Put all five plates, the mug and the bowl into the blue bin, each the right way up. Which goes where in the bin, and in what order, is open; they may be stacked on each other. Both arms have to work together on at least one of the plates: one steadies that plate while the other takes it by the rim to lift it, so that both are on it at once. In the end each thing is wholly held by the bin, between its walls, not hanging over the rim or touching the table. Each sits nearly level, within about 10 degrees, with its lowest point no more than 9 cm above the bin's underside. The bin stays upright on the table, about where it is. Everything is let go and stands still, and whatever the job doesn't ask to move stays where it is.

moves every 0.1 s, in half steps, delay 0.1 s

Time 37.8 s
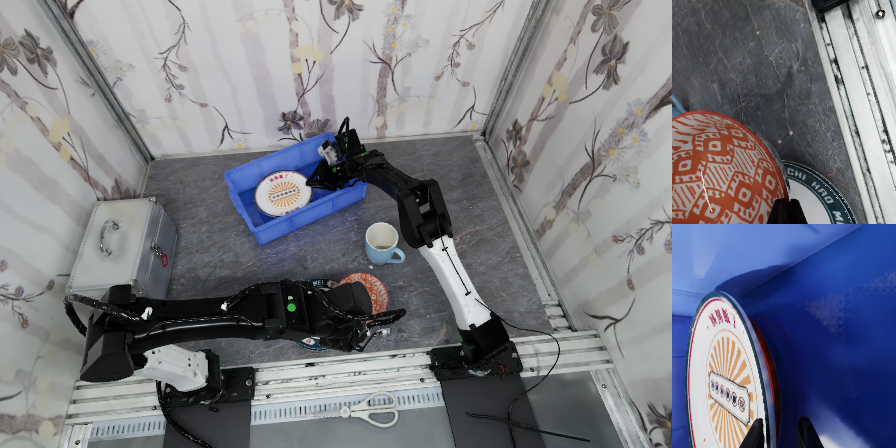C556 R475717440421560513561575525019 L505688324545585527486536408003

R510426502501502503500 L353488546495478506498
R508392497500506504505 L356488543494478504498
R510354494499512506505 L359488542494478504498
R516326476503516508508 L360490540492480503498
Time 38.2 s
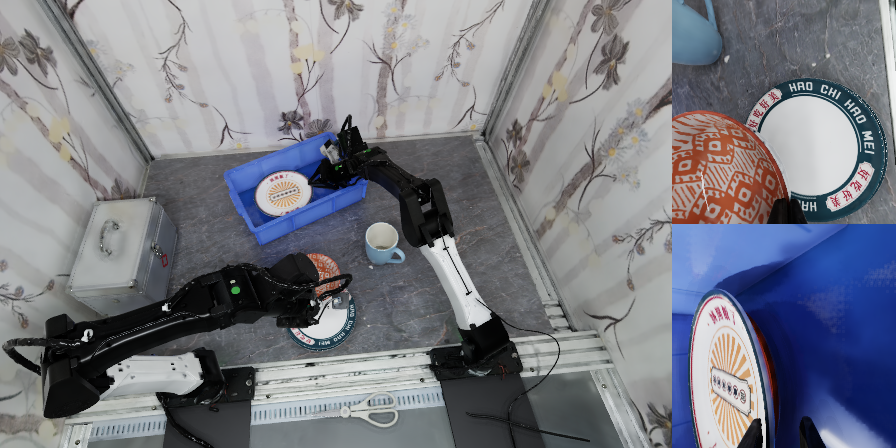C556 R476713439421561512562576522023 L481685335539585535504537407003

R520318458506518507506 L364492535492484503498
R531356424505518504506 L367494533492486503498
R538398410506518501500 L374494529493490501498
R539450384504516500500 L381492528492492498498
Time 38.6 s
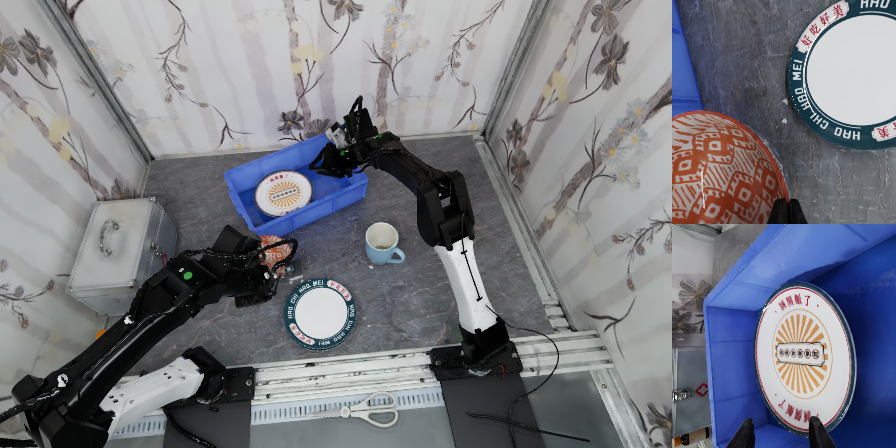C556 R481692431420558517561577519030 L459684346530586541520536409003

R539472375507514499500 L386488530495494497498
R541476371509514500500 L393478534496498494498
R542468378513514501500 L401466542502498492498
R542460383515516505500 L415460544507500490498
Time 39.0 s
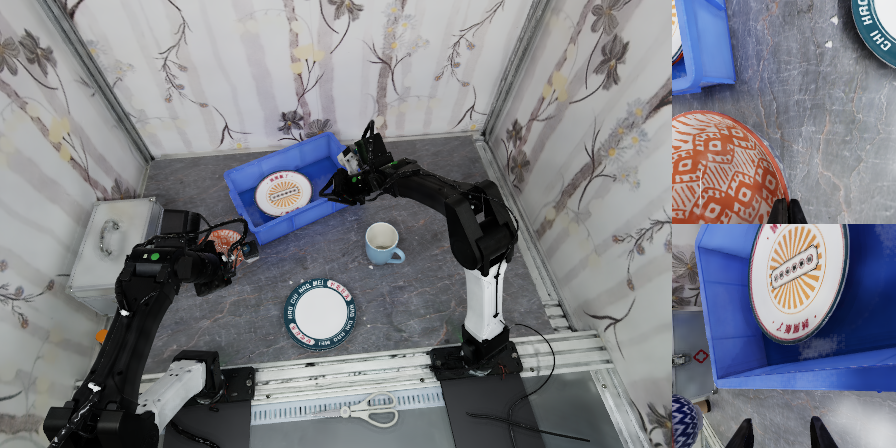C556 R489692406423562517564576514030 L434685353520589541536533412003

R543464381515516505500 L429464542510502489498
R544476379512516503500 L459466531510506489498
R546484378510518502500 L477468525508508488498
R548494379508518502500 L502468514508510488498
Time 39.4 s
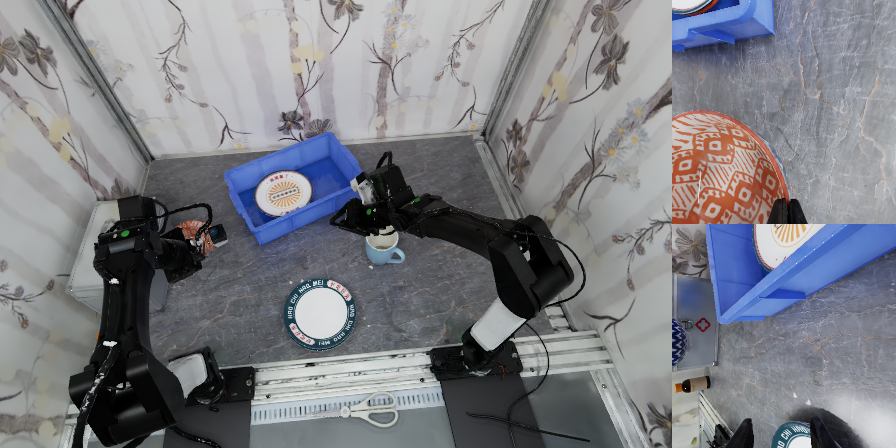C556 R497689378423560521563576516030 L418684360516589542542532415003

R551500378506520501500 L515468509510510489498
R550508384506520501500 L521470503508508488498
R549516391504522500500 L522472501508506488498
R549538410501522498500 L522472501508506488498
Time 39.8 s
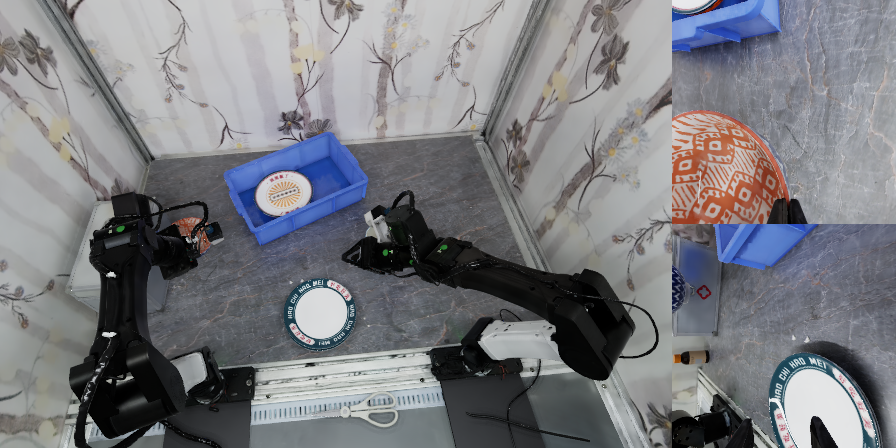C556 R504690354422558525562576518030 L417684361517589542540533415003

R548556425499524497500 L522472501506504487498
R546582449496524494500 L519474502505504489498
R542592462498522495500 L513482500504504491498
R533582482501520498500 L510492498503502495498
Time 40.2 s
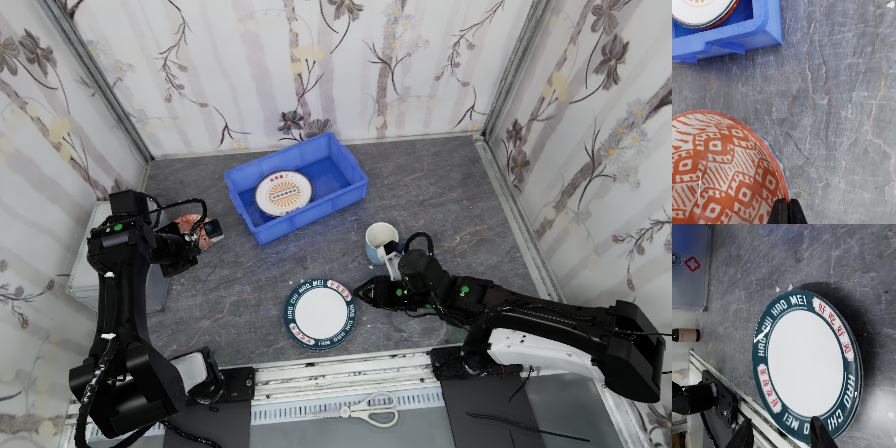C556 R510699340424559525564575516030 L419681361521587544540534415003

R524566491505518503500 L506498496
R513538501507518508500
R506518507507516508500
R499498517506514510500
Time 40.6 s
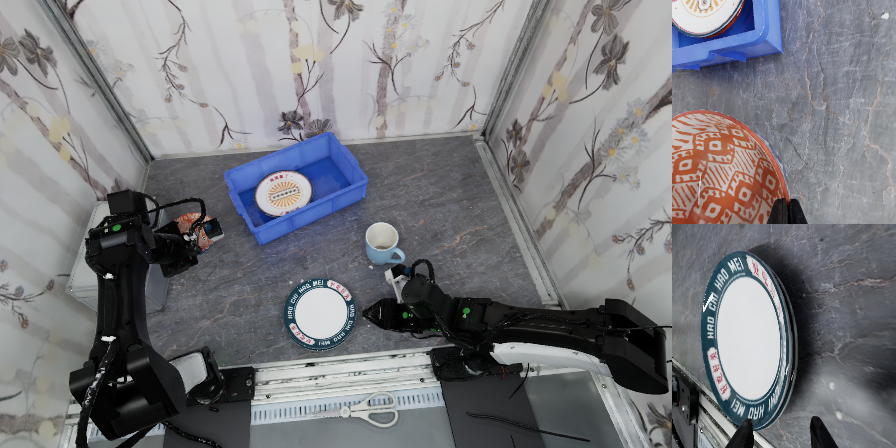C556 R515713334427563526567573514030 L420680361523586545540534415003

R497488521507514508500
R498488519506512505500
R501494516505512503500
R502496514504510502500
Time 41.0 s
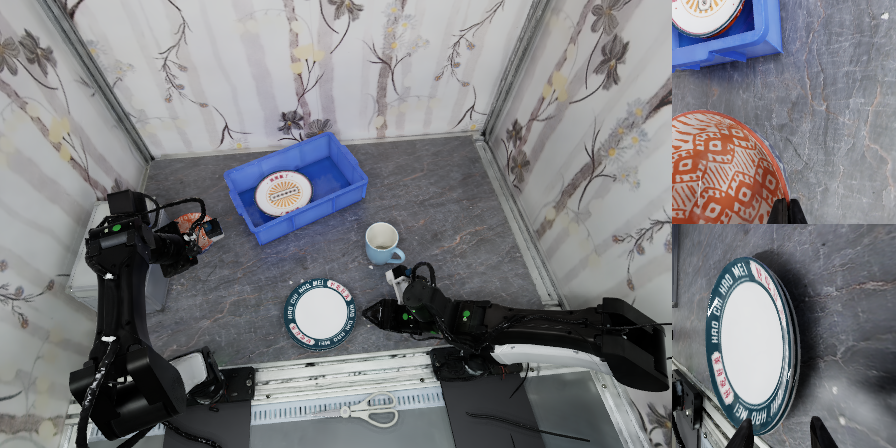C556 R514712335425560528565575513030 L420680361523586545540534415003

R502496514504510502500
R501498512504508502500 L497504501
R503500508 L498504499
R503502504
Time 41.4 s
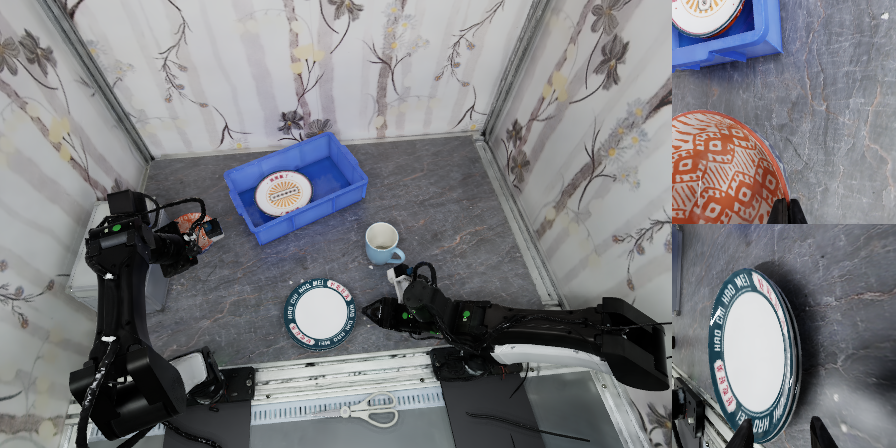C556 R514712337426559532565575512030 L420680361523586545540534415003

hold
hold
hold
hold
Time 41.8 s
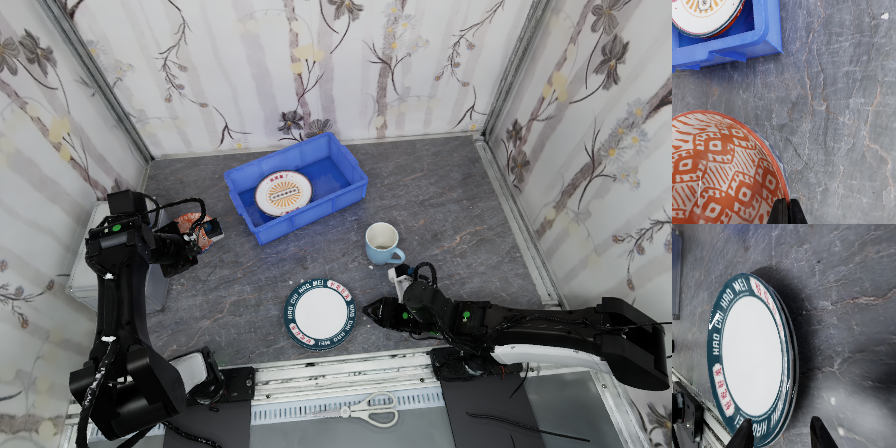C556 R515712337426559533565575512030 L420680361523586545540534415003

hold
hold
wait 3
R491508500
R485514504
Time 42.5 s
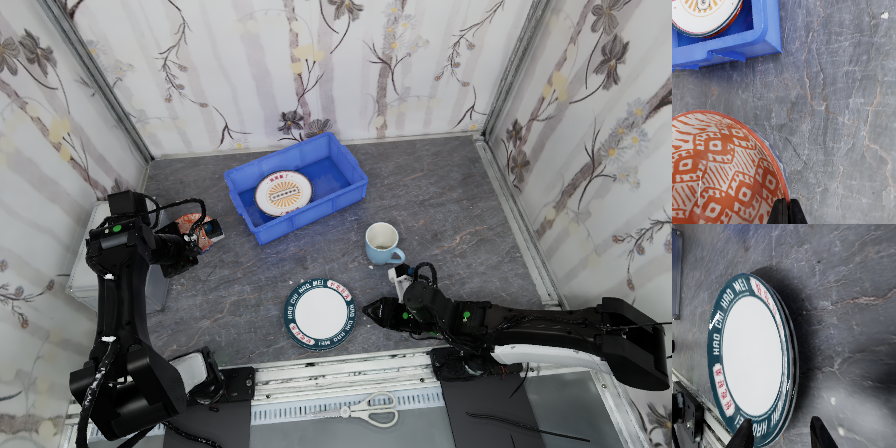C556 R515712337426558533565575512030 L420680361523586545540534415003

R470524512
R458534518
R450528521502500505500
R444510525505500513500
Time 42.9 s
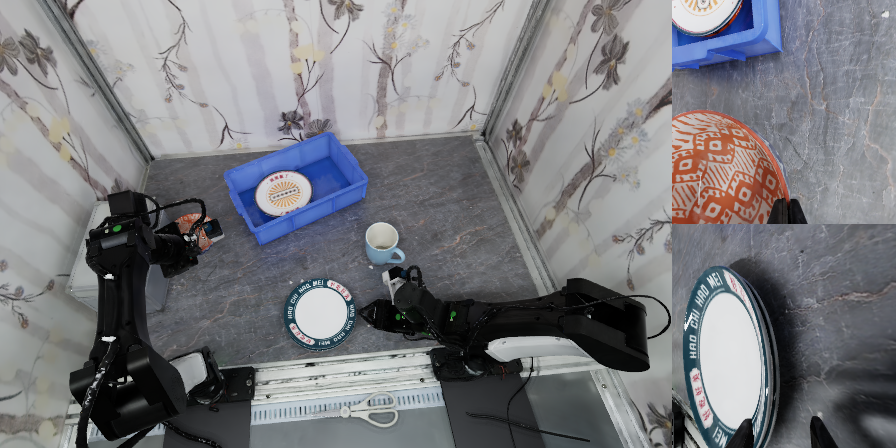C556 R512722338431566531571569510030 L420680361523587545540534415003

R442486526506500520500
R452492522503500512500
R466494515501498507500
R475496510
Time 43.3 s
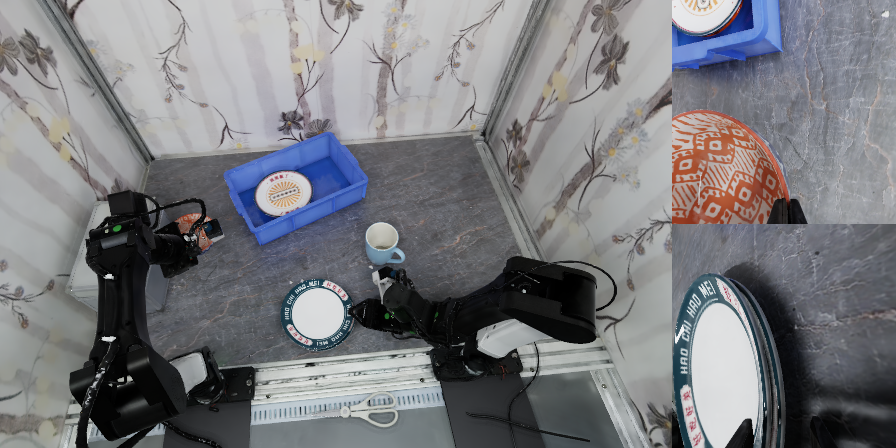C556 R505722340427560532566574512030 L420680361523587545540534415003

R486498507501498503470
R487498505499500502470
R489496506499500502487
R496508503498498495490
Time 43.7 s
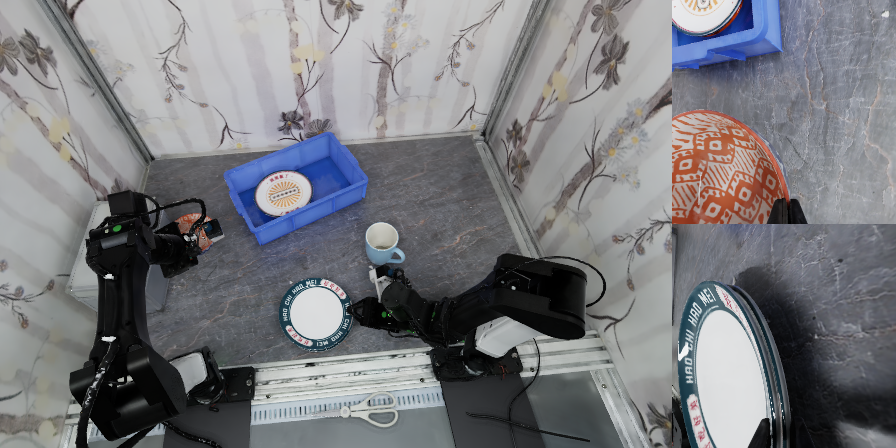C556 R504721341425557533563577512011 L420680361523587545540534415003

R498508504499498493490
R496508503501498494490
R499504502501498494490
R501500503
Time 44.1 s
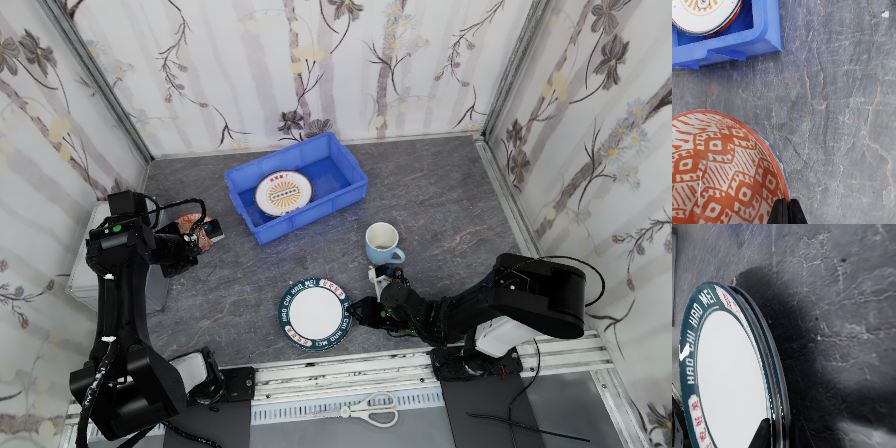C556 R503720341425557532563577512011 L420680361523587545540534415003

R502486501
R502470501
R493446510
R482426520
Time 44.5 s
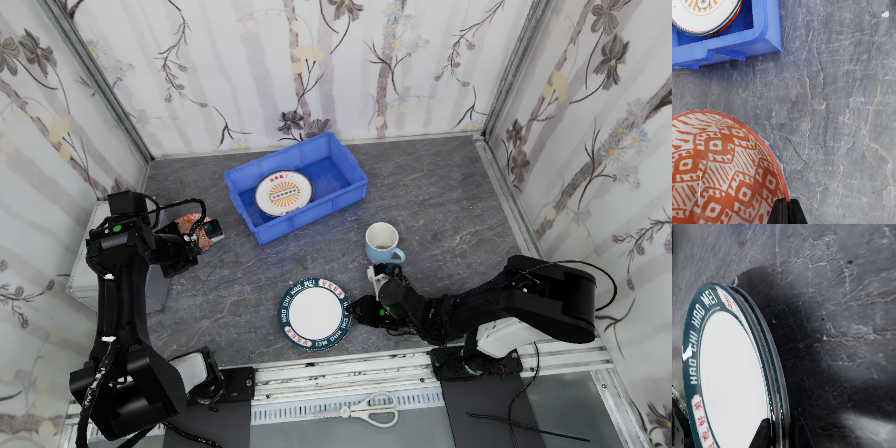C556 R503719341426560531566575511011 L420680361523587545540534415003

R459400540502498505490
R440376558502498514490
R422356572503494521490
R415348577504492524490
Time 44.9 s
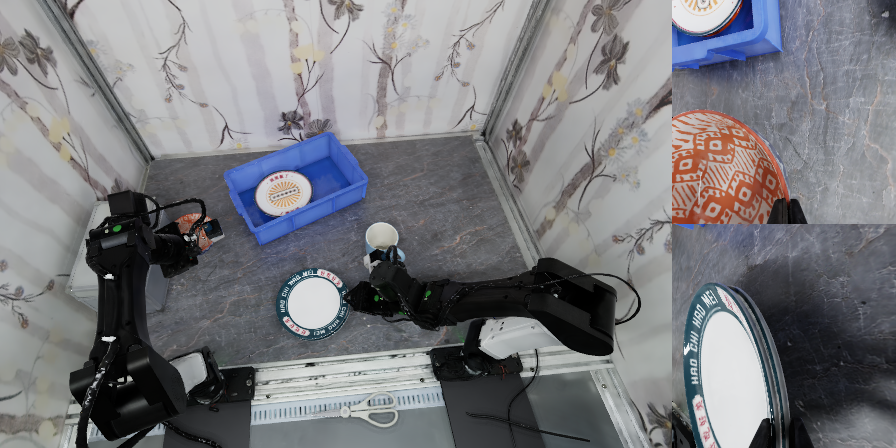C556 R500709349431565532571570509011 L420680361523587545540534415003

R413352576504488524490
R416358575503488521490
R425372580503486521490
R430380587503486521490
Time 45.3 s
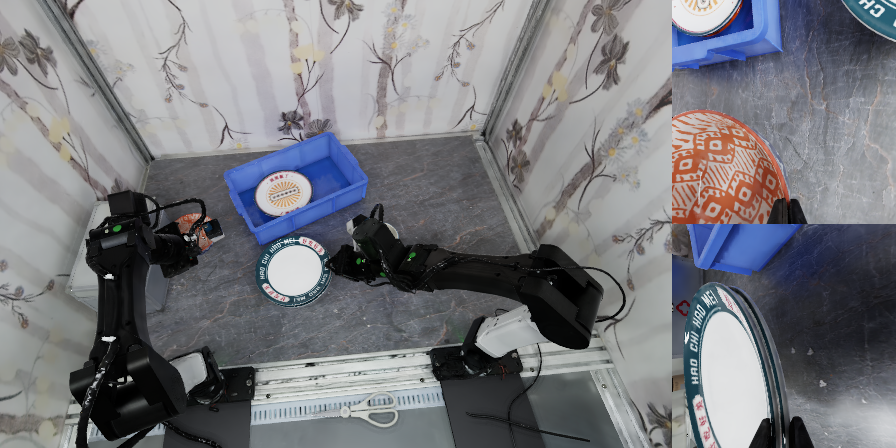C556 R489693363429564530568572509011 L420680361523587545540534415003

R443398603504486524490
R451412614504486524490
R457426624506484525490
R460432627507482528490
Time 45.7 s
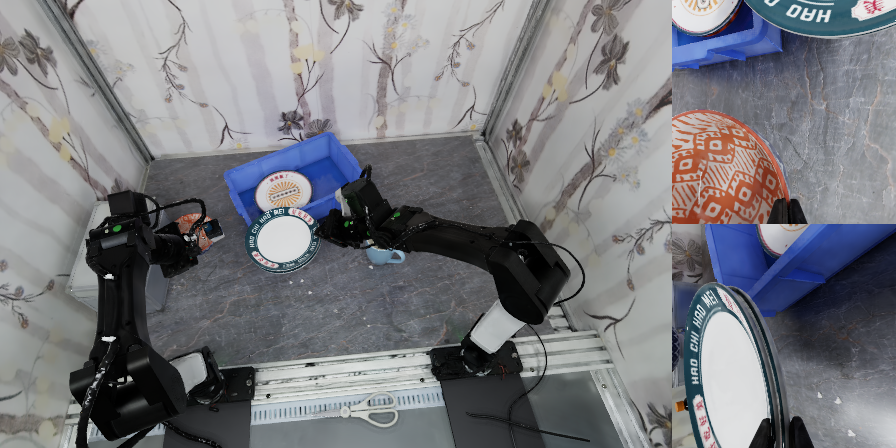C556 R484689383428564527567574506011 L420680361523587545540534415003

R458432626511480529490
R456430627511478529490
R452428626512478530490
R448428626512478530490
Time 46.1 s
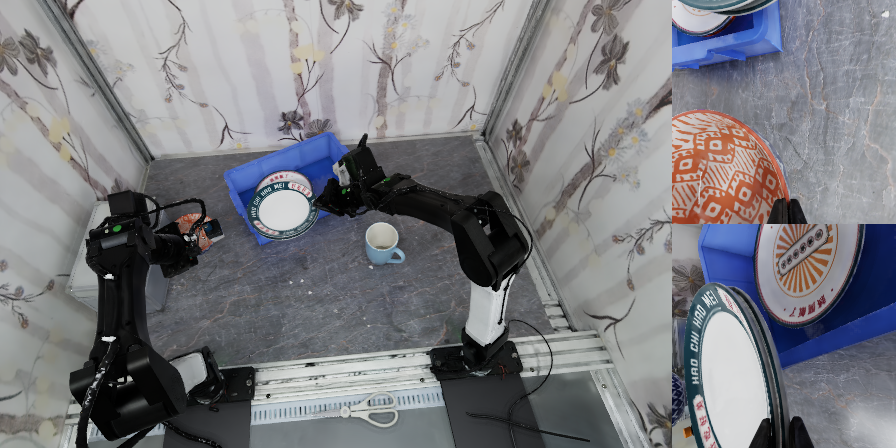C556 R481690406425561524564576506011 L420680361523587545540534415003

R449432622511478529490
R450438620510478527490
R455442605508480526490
R461442588507480523490
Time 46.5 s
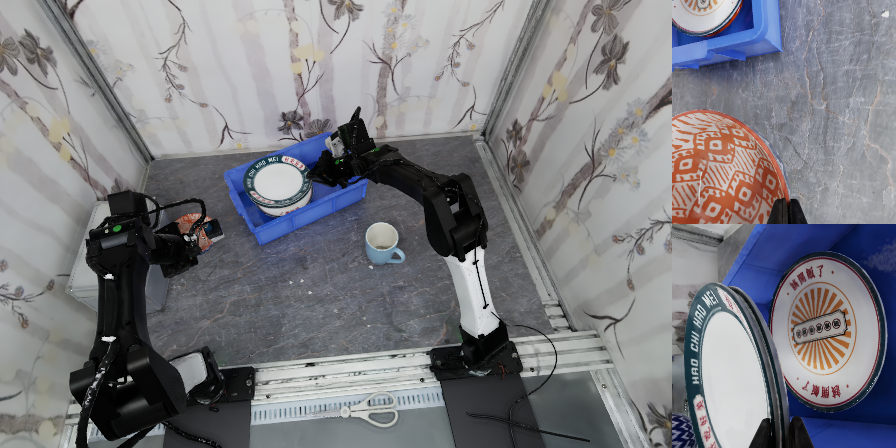C556 R476690427421557522560580509011 L420680361523587545540534415003

R469442556506482520490
R472438531506482520490
R480438504505484518490
R482434491505486518490
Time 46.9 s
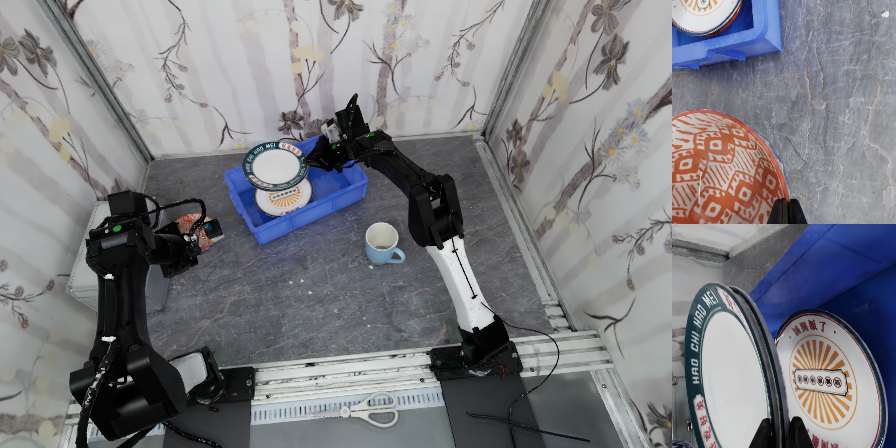C556 R473692440419555520558581510011 L420680361523587545540534415003

R484432488508486517490
R483430490509488518490
R481428493511488519490
R481430493510488520490
